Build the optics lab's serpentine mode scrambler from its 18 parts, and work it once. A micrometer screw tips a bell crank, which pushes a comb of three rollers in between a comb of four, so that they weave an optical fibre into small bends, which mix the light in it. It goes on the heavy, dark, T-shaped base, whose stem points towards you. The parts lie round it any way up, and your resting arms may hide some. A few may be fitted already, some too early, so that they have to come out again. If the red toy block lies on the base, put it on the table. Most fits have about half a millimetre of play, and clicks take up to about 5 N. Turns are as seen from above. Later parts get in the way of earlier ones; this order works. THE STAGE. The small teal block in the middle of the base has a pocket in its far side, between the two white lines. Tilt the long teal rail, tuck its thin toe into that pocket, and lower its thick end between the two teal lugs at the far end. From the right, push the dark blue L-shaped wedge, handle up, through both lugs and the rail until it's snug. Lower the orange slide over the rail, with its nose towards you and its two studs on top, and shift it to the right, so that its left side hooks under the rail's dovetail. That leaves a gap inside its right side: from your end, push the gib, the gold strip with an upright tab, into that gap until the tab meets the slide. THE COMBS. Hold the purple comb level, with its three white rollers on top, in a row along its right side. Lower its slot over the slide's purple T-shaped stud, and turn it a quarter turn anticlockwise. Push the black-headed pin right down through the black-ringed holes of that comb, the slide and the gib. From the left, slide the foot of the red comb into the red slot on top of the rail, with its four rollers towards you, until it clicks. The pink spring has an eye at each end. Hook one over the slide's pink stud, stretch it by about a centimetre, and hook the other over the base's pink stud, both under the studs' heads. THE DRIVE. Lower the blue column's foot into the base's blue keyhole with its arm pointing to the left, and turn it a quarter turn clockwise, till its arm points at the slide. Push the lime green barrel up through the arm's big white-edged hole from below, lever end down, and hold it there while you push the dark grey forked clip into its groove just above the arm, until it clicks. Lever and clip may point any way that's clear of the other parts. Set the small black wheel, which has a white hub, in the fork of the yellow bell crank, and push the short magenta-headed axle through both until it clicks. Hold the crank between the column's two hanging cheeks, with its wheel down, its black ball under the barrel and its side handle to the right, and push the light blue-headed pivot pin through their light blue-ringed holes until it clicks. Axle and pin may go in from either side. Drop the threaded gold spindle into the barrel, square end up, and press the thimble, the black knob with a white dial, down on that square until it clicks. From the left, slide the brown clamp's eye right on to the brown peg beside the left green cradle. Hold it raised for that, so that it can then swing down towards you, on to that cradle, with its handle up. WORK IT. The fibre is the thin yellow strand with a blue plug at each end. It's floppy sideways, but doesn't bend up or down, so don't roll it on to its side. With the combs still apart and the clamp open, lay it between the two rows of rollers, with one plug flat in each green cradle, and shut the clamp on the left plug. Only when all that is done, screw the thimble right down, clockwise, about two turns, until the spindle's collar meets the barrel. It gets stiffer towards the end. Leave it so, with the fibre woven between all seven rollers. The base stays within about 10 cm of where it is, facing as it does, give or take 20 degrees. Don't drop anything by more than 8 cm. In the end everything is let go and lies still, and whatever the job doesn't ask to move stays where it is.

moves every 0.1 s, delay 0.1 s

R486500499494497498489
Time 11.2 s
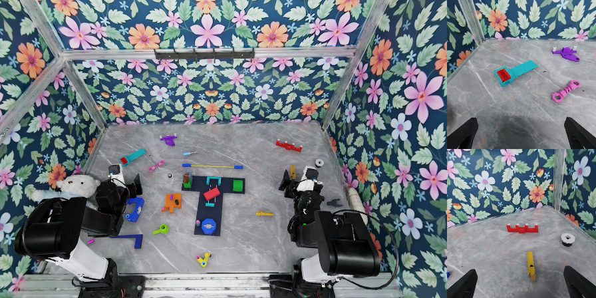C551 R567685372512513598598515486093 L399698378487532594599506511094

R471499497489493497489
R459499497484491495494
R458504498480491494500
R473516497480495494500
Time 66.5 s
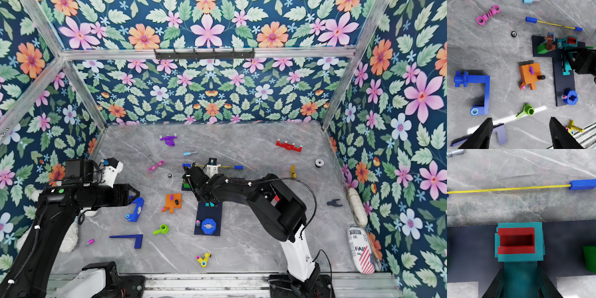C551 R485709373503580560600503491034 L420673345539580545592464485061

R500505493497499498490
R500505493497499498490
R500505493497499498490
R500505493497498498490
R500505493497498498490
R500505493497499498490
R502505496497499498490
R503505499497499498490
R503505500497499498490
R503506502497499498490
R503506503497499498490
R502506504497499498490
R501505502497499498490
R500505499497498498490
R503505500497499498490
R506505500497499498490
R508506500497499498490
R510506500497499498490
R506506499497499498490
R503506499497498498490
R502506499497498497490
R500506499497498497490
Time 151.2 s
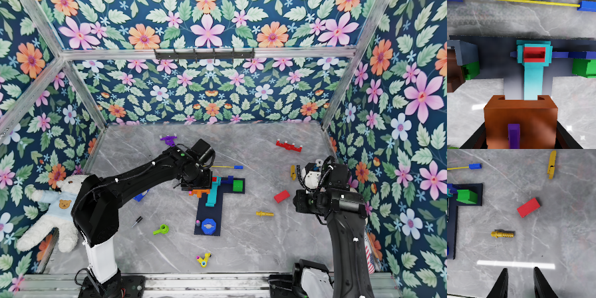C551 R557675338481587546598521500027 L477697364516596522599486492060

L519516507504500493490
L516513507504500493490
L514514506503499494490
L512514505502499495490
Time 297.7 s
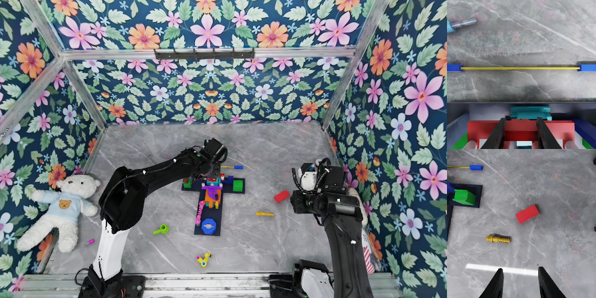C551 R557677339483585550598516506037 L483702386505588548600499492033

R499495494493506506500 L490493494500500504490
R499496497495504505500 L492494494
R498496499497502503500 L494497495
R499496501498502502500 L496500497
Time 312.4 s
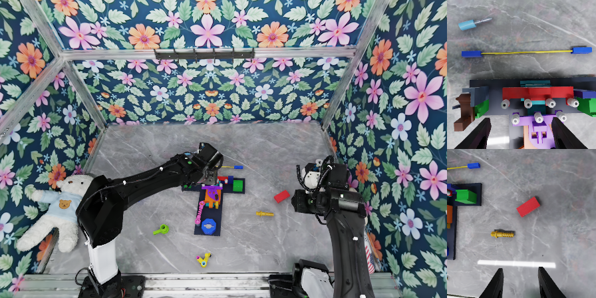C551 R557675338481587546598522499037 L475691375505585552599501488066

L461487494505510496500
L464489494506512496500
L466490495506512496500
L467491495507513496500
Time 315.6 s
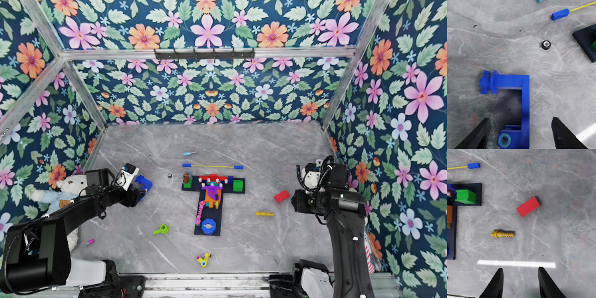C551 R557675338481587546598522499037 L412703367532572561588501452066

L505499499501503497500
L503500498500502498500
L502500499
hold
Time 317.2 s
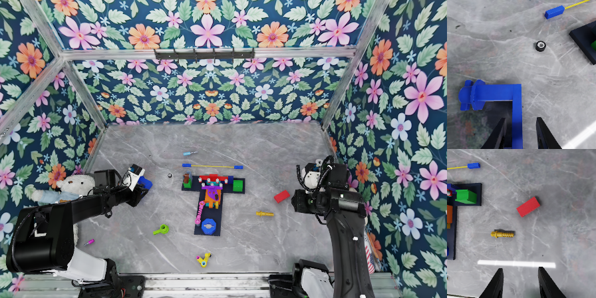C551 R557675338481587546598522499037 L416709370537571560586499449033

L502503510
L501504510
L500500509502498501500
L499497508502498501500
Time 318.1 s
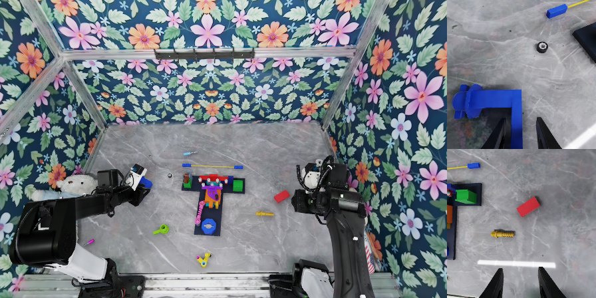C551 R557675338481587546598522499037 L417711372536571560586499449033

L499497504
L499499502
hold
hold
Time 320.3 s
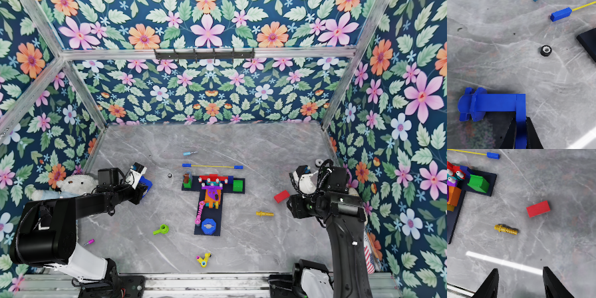C551 R553676336473585545595515528047 L416710373535571561587500450010

R481511484505470497500
R480510483505469497500
R479510483505469497500
R479510483504469498500
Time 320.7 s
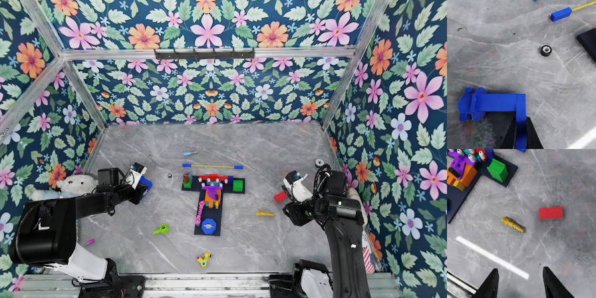C551 R549678332466584542584507553047 L416710373535571561587500450010

R479511483504469498500
R479511483504469498500
R479512482504469498500
R480512482504470498500
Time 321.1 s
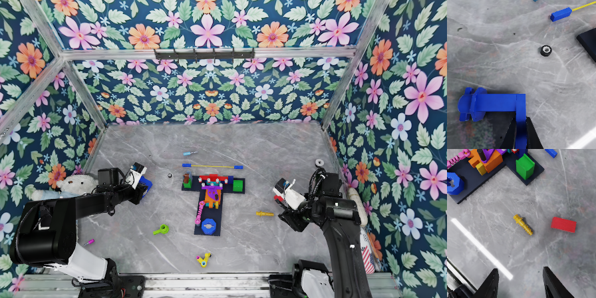C551 R544680329459584536566500575047 L416710373535571561587500450010

R481512481503470499500
R481512481503470499500
R481512481503470499500
R480513481503470498500
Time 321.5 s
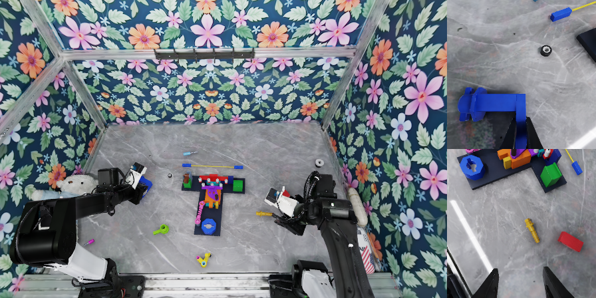C551 R540682327454584530542491590047 L416710373535571561587500450010

R481513480502471498500
R482514481502471498500
R484514481502472498500
R484514481502472498500
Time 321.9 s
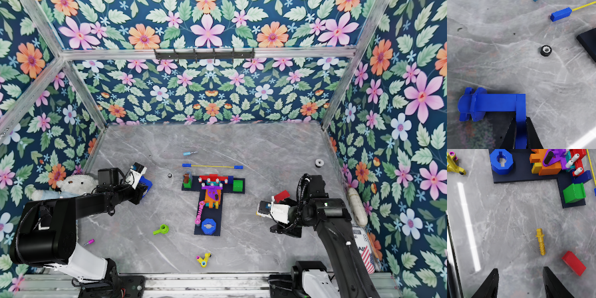C551 R535685323451585521515485598047 L416710373535571561587500450010

R485514482503472498500
R485515483503472498500
R486515483503472497500
R491512486502480498500
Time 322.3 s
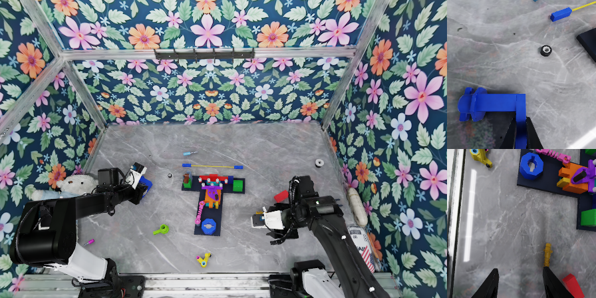C551 R530688319449586510486481597047 L416710373535571561587500450010

R496509490500488499500
R501508492498495499500
R501507492497497499500
R501507492497498499500
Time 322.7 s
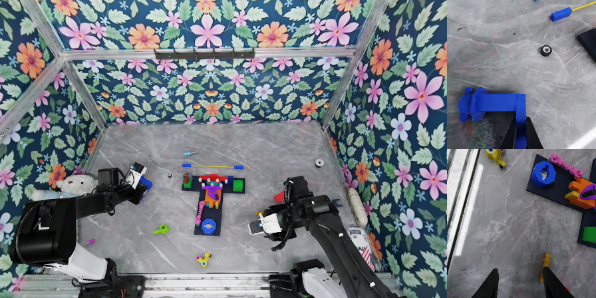C551 R529689319449586508478478595047 L416710373535571561587500450010

R501507492497498499500
R501506492497499499500 L501488499
R501503494 L502477499
R501502496 L511467494497502498491
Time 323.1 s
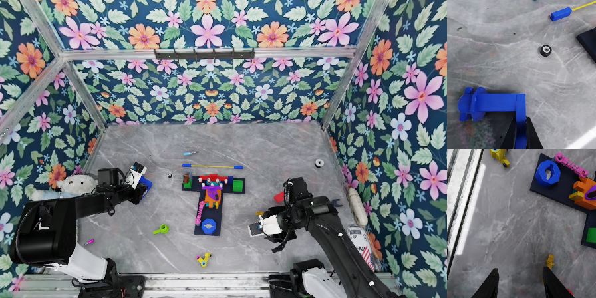C551 R529690318449586506476479595047 L416709372535572560587499450010

R501501497 L520459491496504495491
R501501498 L526460486493505493491
L532467479490506491491
L536473474487507490491
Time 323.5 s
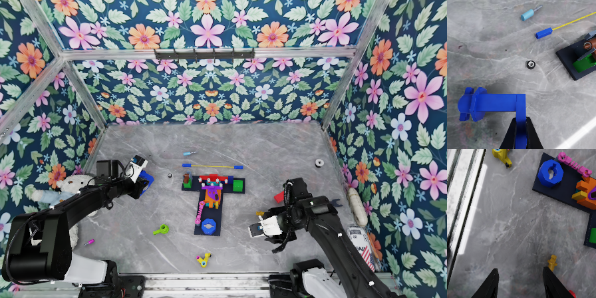C551 R529690317450586505476480595047 L423697372540572556585495447010

L538475472486508489491
L529480477489506490491
L529479477489506490491
L532478475488506489491
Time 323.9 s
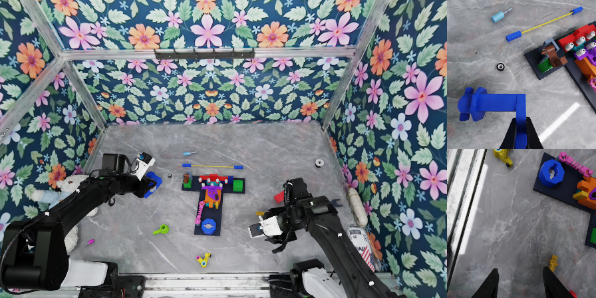C551 R530690317450586505476481595047 L432692366549575544580482443010

L538474475488507488491
L531476480491506489491
L530478478491506489491
L533479476489506488491
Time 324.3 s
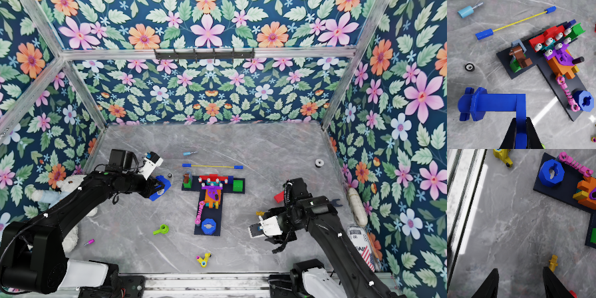C551 R530690317450586505476481595047 L442687360557575532574469440010

L539476474488508487491
L544475473487509486491
L543478473486509486491
L541483473485508486491
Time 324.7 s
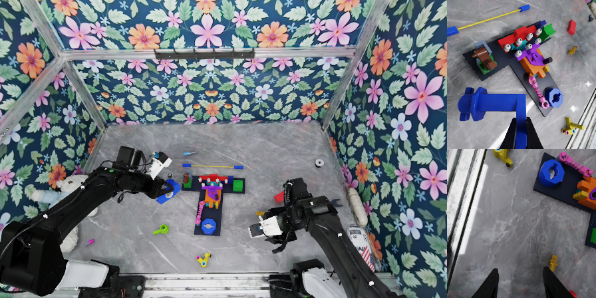C551 R530690317450586505476481595047 L454681354567572520565456438010

L541487473484508486491
L542488473484508486491
L541487475485508486491
L542487476485508485491
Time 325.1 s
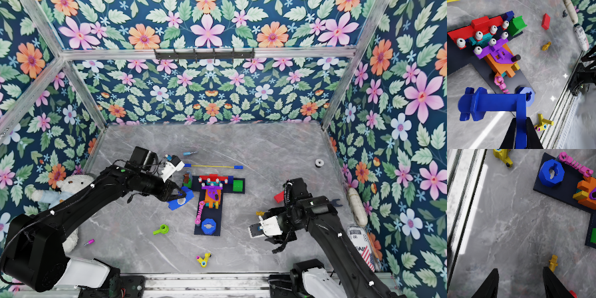C551 R530690317450586505476481595047 L466680345574567502555441441010

L543487478486508485491
L543487480487508485491
L543488480487508484491
L544489481487508484491
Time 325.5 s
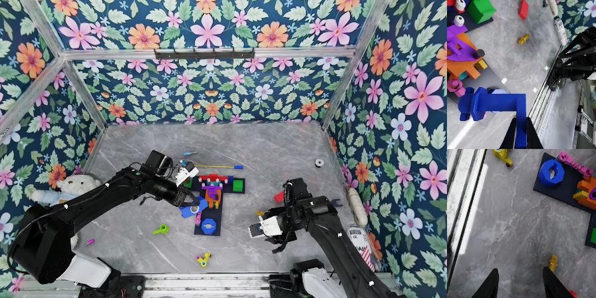C551 R530690317450586505476481595047 L479680338580559487545428447010

L542490481487508484491
L542495479487509484491
L541498478486509484491
L540500478486509484491
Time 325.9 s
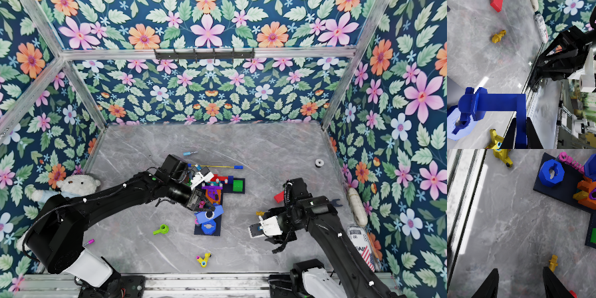C551 R530690317450586505476481595047 L492681333585547474532417454010

L540502477486509484491
L539501477487509484491
L537500478488509484491
L526495484492507487491
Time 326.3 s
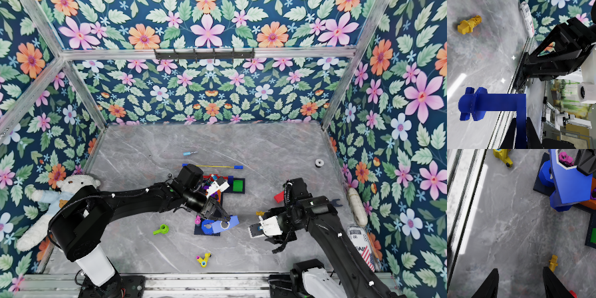C551 R530690317450586505476481595047 L504687326586534462521408466010

L521495487494506488491
L517495489495506488491
L516499488495506489491
L513502487495506491491
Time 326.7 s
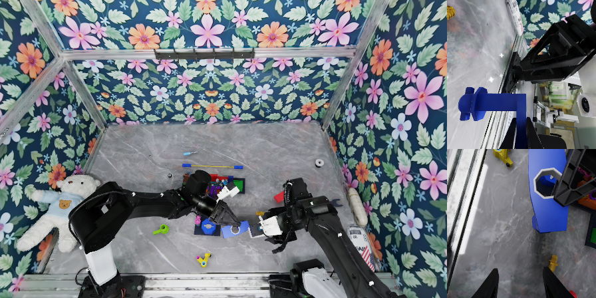C551 R530690317450586505476481595047 L511688323587524457512405472010

L509499488496506492491
L507496491498505493491
L504497492499504494491
L504499492499504494491
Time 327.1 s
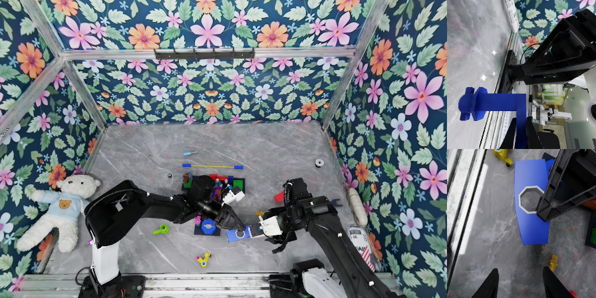C551 R530690317450586505476481595047 L514690321587519454508403476010

L504501492499504494491
L504503493499504495491
L503502493499504495491
L501498494500503496491
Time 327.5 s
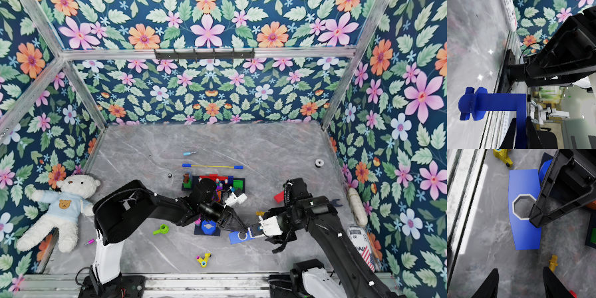C551 R530690317450586505476481595047 L516693320586516452506402479010

L500495495501503496491
L499494496502503496491
L498495497502503496491
L498495497502502496491
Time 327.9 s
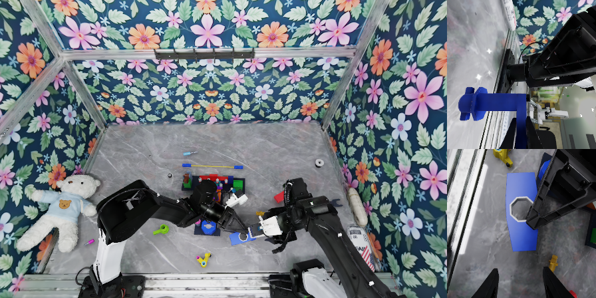C551 R530690317450586505476481595047 L517693319586515451505402479010

L499495497502502497491
L498497497501502498491
L498499497
L499499498
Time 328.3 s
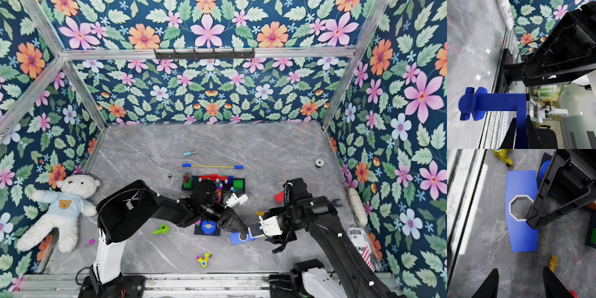C551 R530690317450586505476481595047 L516691319586513450502402478010

hold
hold
hold
R497504501
R494508501
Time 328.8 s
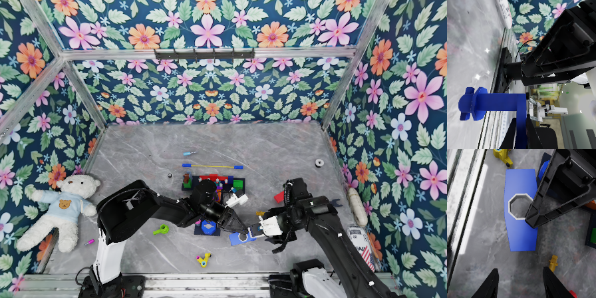C551 R530691317450586505476480595047 L516691319585513450502402478010

R492512502
R490513504
R491512506
R491512506
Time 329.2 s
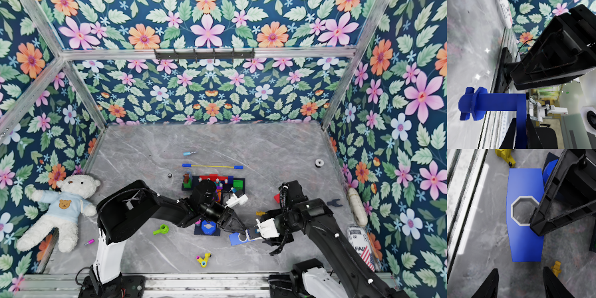C551 R527694316450586504474480594047 L516691319585513450502403478010

R493511506
R493510505
R494508505
R494508504
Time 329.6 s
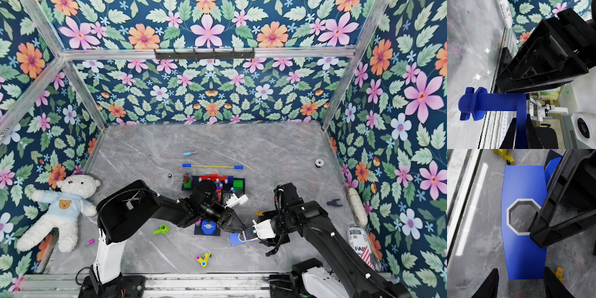C551 R525698317450586505474480595047 L516691319585513450502403478010

R494508504
R494508503
R496506503
R497503503
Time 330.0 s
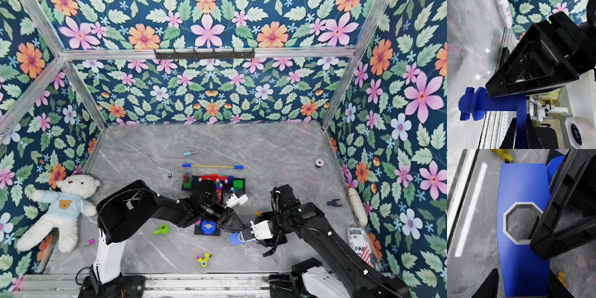C551 R524700317450586505475480595048 L516691319585513450502403478010

R498502503
R498502502
R499502501
R499502501
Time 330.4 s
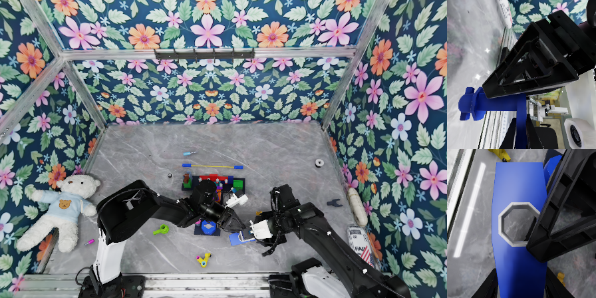C551 R524700318450586506475479595048 L516691318585513450502403478010

hold
hold
R499500500500500500468
R500500500500500500468
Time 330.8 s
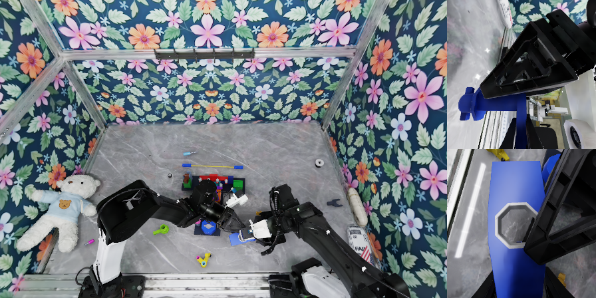C551 R524700318450586505476480595033 L516691318585513450502403478010

R500500499500500500483
R500500500500500500491
R500500500500500500491
R500499500500500500491
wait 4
L500499500500500499515
L500499500500500500515
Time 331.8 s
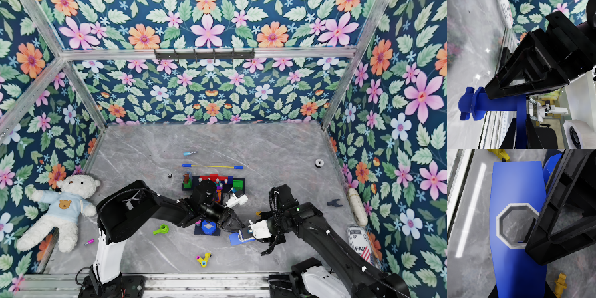C551 R524700318450586505476481595026 L516692319585513450502403478011

L500499500500500500513
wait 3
L492499506
L486498510
L482498511
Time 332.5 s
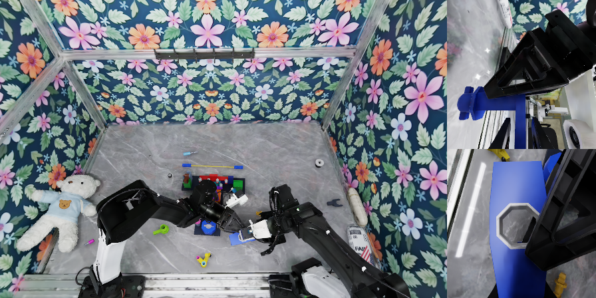C551 R524700318450587505476481595026 L516691319585513449502403478024

L484498510
L486499507
L487501503
L487501503
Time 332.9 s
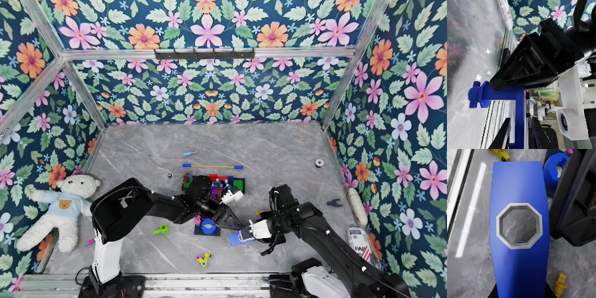C551 R524700318450587505476481595026 L512690322586513450502403477024

L487500505
L488500505
L488499505
L489500504
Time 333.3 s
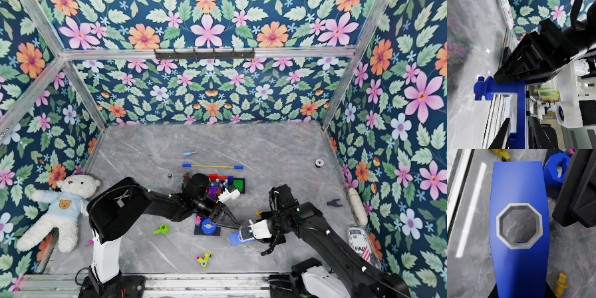C551 R524700318450587505476481595026 L509690324586513450502403477024

L491500502
L494501500
L495501499
L496500500
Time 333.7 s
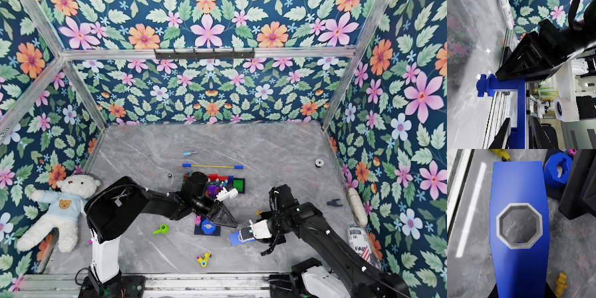C551 R524700318450587505476481595026 L508690324586514450502403477024

L496500500
L497500500
L498500500
hold
